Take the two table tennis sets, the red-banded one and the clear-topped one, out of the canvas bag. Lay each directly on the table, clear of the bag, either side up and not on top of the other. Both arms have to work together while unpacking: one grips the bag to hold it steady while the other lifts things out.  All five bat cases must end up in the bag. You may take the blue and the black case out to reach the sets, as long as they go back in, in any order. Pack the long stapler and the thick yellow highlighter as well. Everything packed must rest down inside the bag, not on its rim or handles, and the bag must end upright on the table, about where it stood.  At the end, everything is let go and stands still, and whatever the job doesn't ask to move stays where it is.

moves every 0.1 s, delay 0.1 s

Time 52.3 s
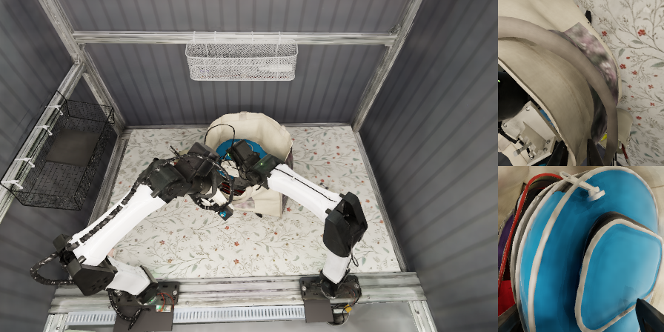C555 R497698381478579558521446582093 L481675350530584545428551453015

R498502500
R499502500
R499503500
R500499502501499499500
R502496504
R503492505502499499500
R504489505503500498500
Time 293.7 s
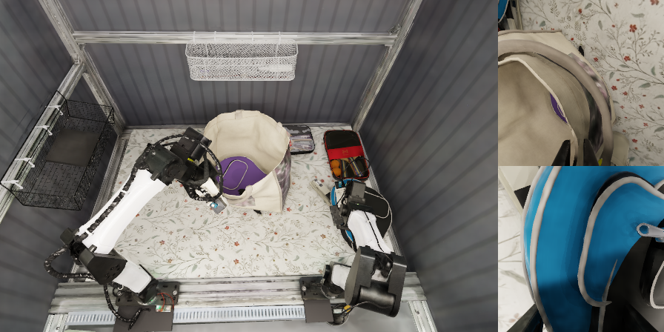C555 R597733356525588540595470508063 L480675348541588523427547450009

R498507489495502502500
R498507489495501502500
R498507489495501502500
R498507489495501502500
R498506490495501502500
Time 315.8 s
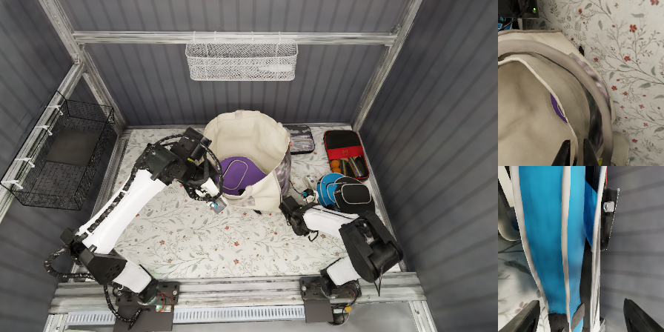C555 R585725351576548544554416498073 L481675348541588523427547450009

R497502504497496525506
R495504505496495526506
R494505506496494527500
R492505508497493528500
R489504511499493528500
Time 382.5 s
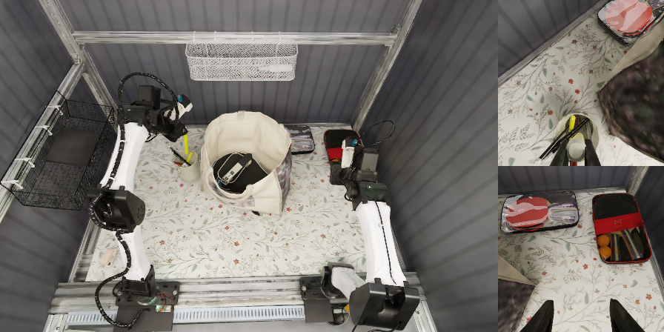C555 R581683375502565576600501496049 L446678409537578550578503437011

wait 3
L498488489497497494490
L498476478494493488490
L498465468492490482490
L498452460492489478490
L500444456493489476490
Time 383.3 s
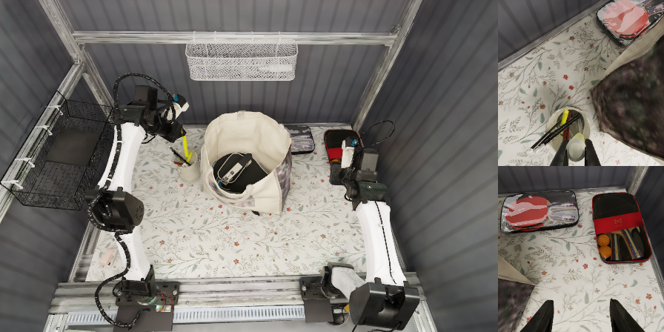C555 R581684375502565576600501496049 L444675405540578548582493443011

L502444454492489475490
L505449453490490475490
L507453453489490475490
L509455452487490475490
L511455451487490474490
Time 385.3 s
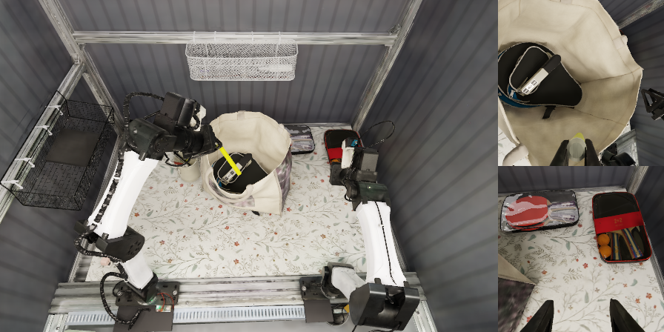C555 R581684374502565576600501496049 L482650369551572547583445494011

L527534515496490508490
L526534515496490508490
L526533515496490506490
L525533514496490505490
L524531514496490504490
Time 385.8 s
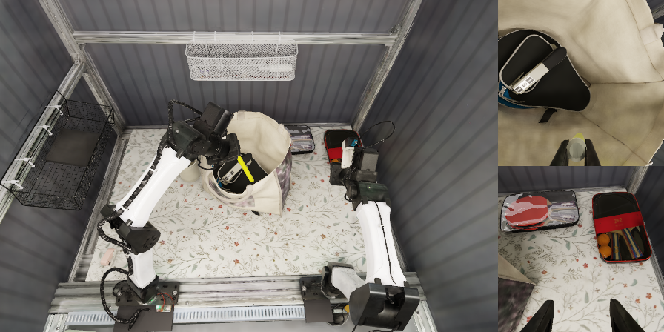C555 R581684374502565576600501496049 L494665373539581544589454505011

L523532513495489502490
L522534514493488501490
L520536513492488500490
L517538513489486498490
L515539512486485496490
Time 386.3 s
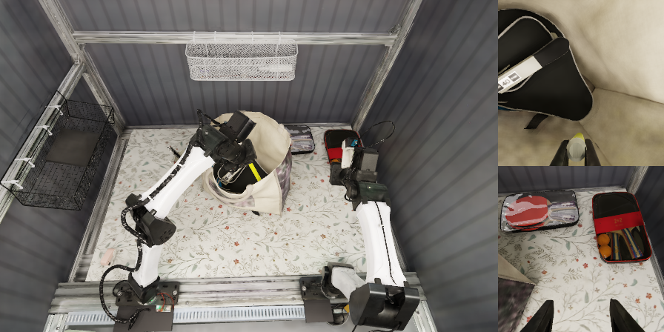C555 R581684374502565576600501496049 L503679378532586540588458520011

L511535510484484493490
L507532509482484491490
L503527507481484490490
L499526508481483489490
L498526506480484490490
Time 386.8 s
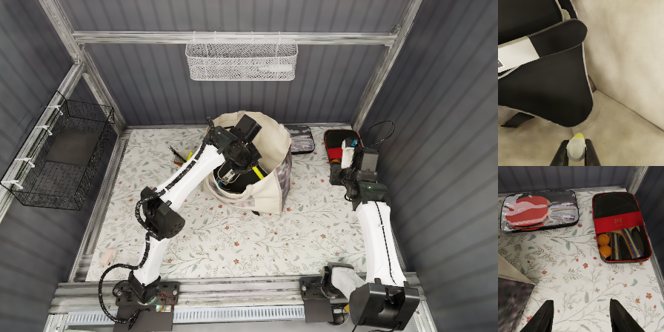C555 R581684374502565576600501496049 L506692381533590529579457543011

L499527503480485490490
L500529502480487491490
L499531501481488492490
L500531501483490493490
L500529500485491494490
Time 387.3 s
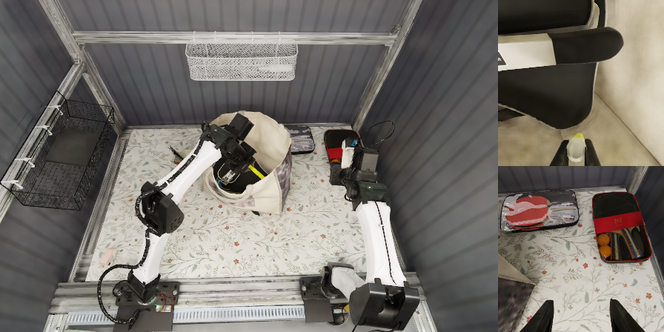C555 R581684374502565576600501496049 L505699384540589519563458565011

L501522499489494496490
L501519499492496497490
L501518498494498498490
L499519498494498499490
L498513498496499500490
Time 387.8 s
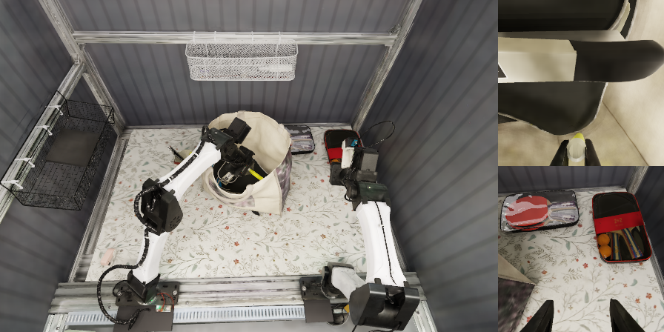C555 R581684374502565576600501496049 L505706384544589513557461572011

L498510499497499500490
L498510498
L497513497497499500490
L497511497497499500490
L497506497
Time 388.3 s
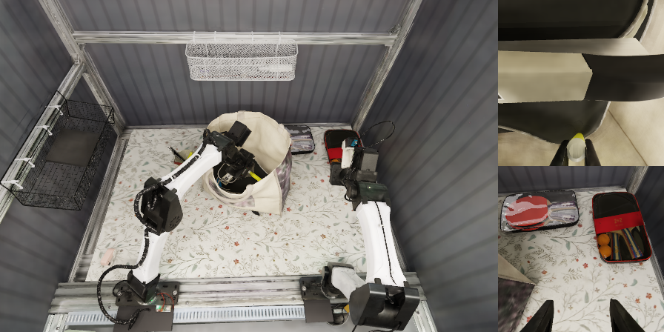C555 R581684374502565576600501496049 L505710384544589512556462573011

L496501497
L495501497
L494501496
L494501496
L494501496
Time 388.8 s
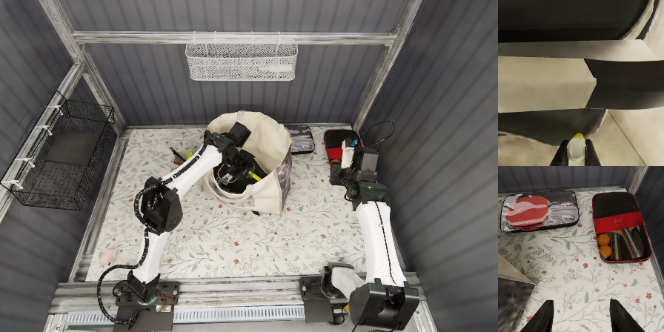C555 R581684374502565576600501496049 L506711384545588512555461574011

L495500496
L496500497
L497500498
L498499498
L498499498
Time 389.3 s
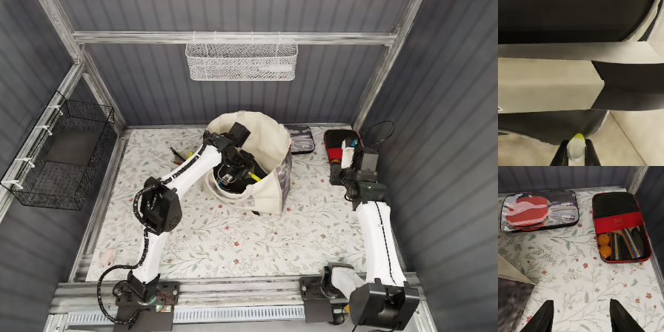C555 R581684374502565576600501496049 L505711384545588512555462574011

hold
hold
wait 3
L500501501
L500503501
L500505501
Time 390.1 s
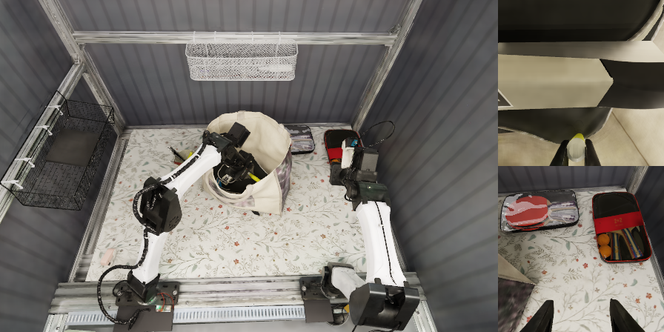C555 R581684374502565576600501496049 L505711383545589511555463575011

L501507501
L501507502500500500514
L501506502
L501506502
L502505502500501500489
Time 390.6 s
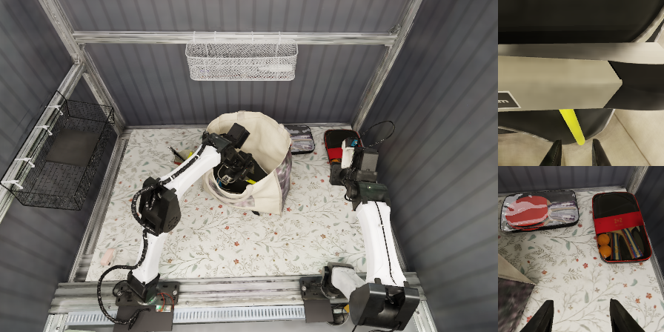C555 R581684374502565576600501496049 L504711383544589511555463575024

L502505502500501500489
L502505502500501500494
L502505502
L502505502
L502504501
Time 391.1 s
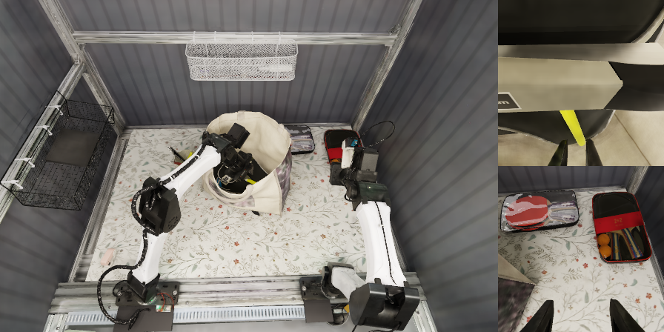C555 R581684374502565576600501496049 L504711383544589511556463574014

L501504502500500500507
L501504501500500500507
L501505501499500500505
L500504500
L500503500
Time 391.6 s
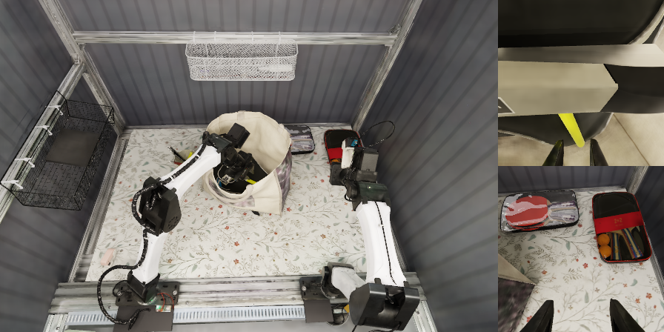C555 R581684374502565576600501496049 L505712383544589511556463574020

hold
L500498499500500500510
L501498499500500500510
L500498499500500500505
L500498499
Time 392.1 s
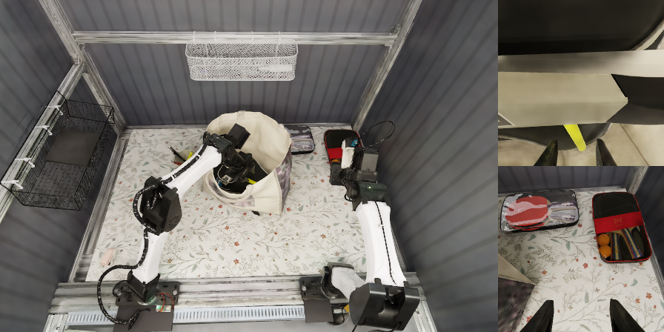C555 R581684374502565576600501496049 L504713383544589511556463574030

L500498499
L500498499
L498488499
L495478498
L496469496503502500500
L498466493506505501500
L502466487509509502500
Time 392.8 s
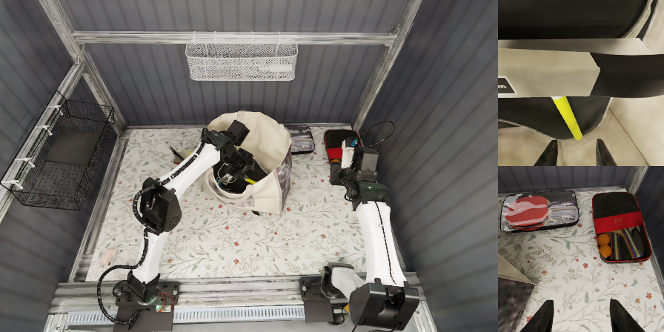C555 R581684374502565576600501496049 L504708383544589511556462574030

L507461483512512502500
L512454480516515502505
L516448477519518501505
L514445477521519501500
L510445479522518501500
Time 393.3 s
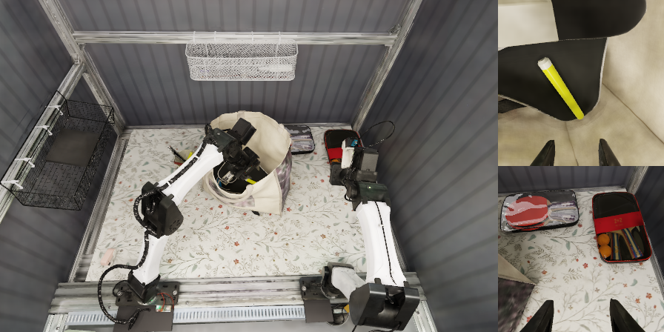C555 R581684374502565576600501496049 L509699378543589515569457558034

L504446480522518502500
L500445481522518502500
L490443481522518503500
L483441481522518503500
L470440482522517504500
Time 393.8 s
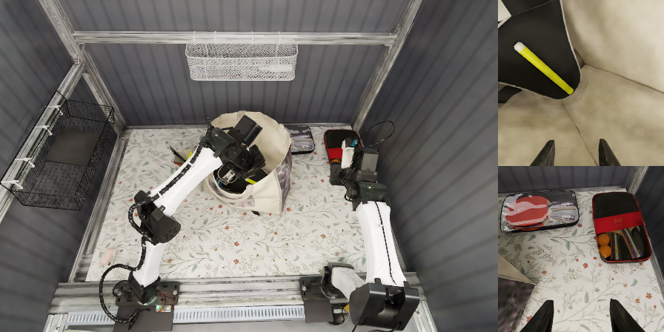C555 R581684374502565576600501496049 L511683371545586524581450530034

L462440483521516504500
L457448486519513504500
L456456489516511504500
L455465494514508505500
L454475496512507507500
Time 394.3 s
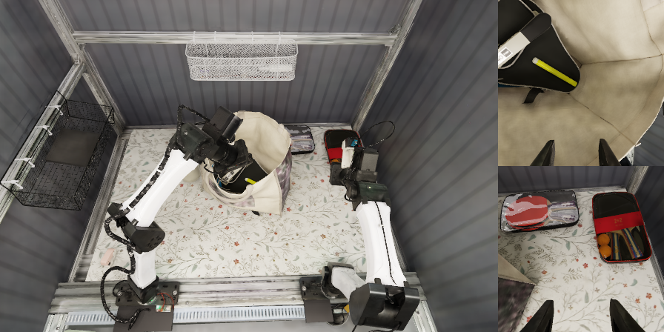C555 R581684374502565576600501496049 L499665366546582534586449505034

L454481496511506508500
L453483496510505507500
L452484497511504507500
L452485498512504507500
L453487498512504507500
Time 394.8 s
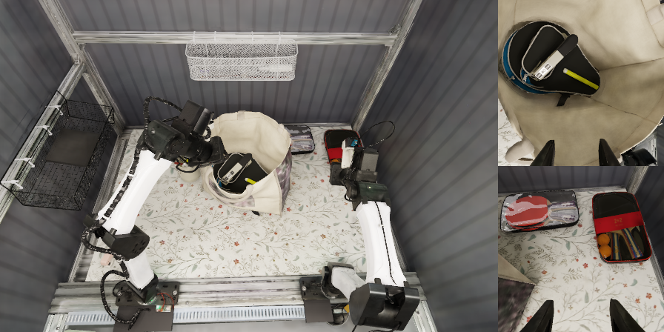C555 R581684374502565576600501496049 L481659365541582540590457497034

L454490499512503507500
L454493501513502507500
L456494502514502506500
L457494505516502506500
L458494507517501505500
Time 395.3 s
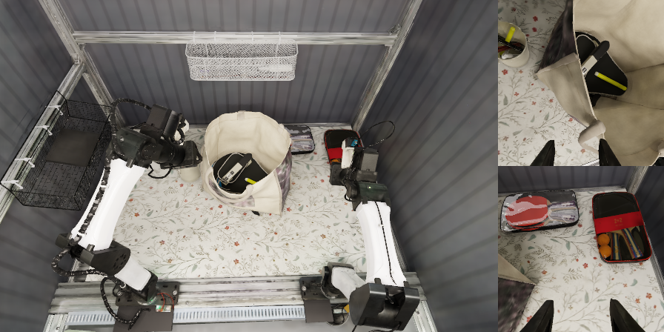C555 R581684374502565576600501496049 L461660364533583546594467493034

L460495507518501505500
L460496508518501506500
L461496509519501506500
L464495510519501506500
L476493509517501504500
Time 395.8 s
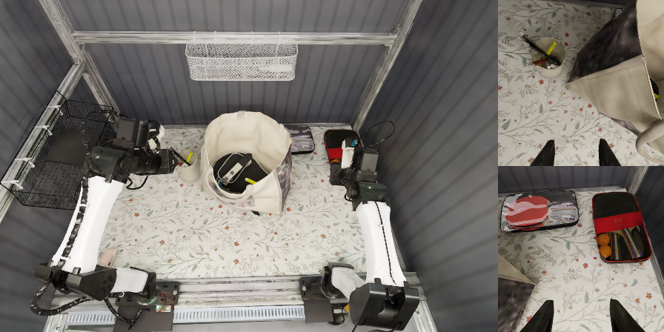C555 R581684374502565576600501496049 L442664364523579557597476493034

L483491508516502503500
L486491508515502502500
L484493508513501502500
L487492507513501502500
L491490507512502501500
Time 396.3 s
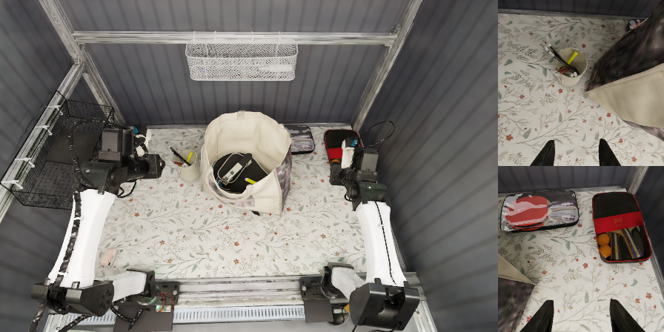C555 R581684374502565576600501496049 L433666364518574565598483493034

L493490505511502501500
L494489505510502500500
L494490504510502500500
L494491504509502500500
L495491504509502500500
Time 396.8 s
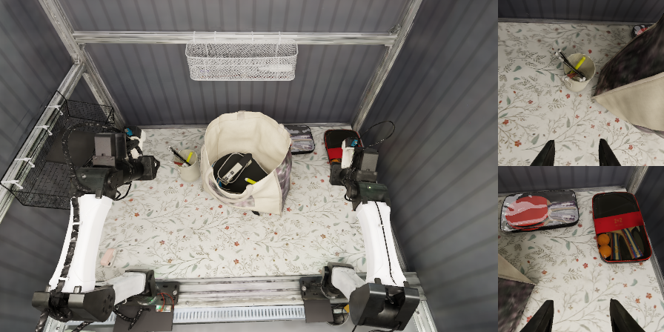C555 R581684374502565576600501496049 L429667365516571568599485493034

L499489504509502500500
L501489503508502500500
L503489503507502499500
L503489503507502499500
L502489503507502499500
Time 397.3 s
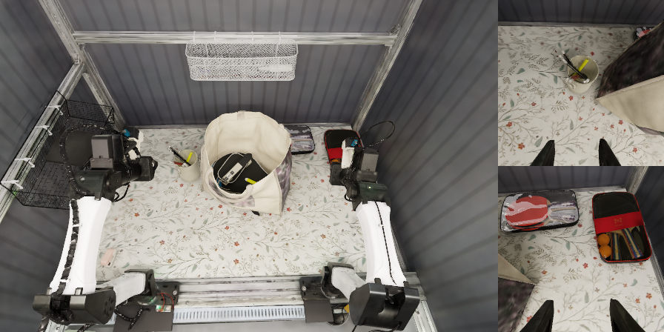C555 R581684374502565576600501496049 L427668365515570570599486492034

L502490502507502499500
L502491502505501499500
L502493502504501500500
L501497502
hold
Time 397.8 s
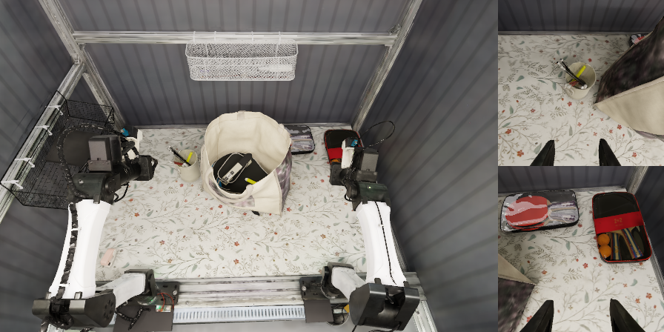C555 R581684374502565576600501496049 L428665366517566573599486490034

hold
hold
hold
hold
hold
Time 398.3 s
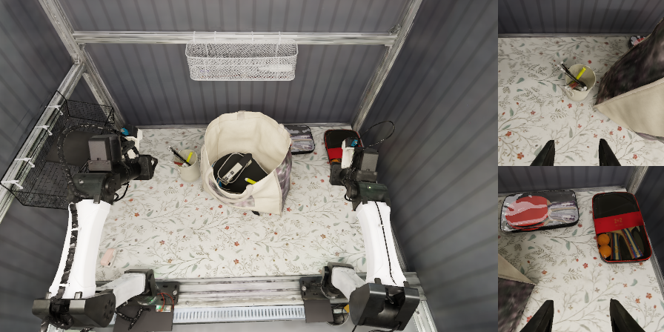C555 R581684374502565576600501496049 L428665366517565574599486490034

hold
hold
hold
hold
hold
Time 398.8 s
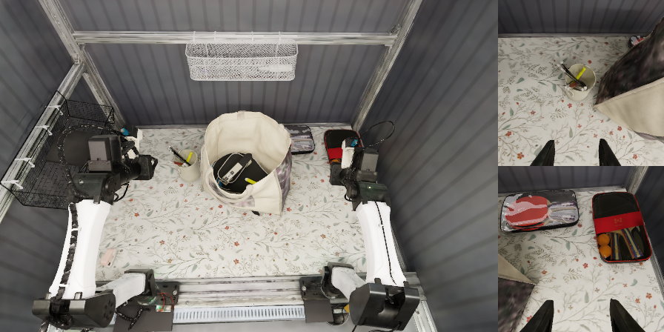C555 R581684374502565576600501496049 L428665366517565574599486490034

hold
hold
hold
hold
hold
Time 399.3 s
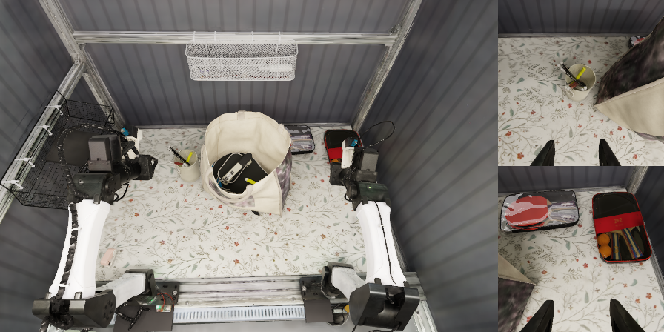C555 R581684374502565576600501496049 L428665366517565574599486490034

done
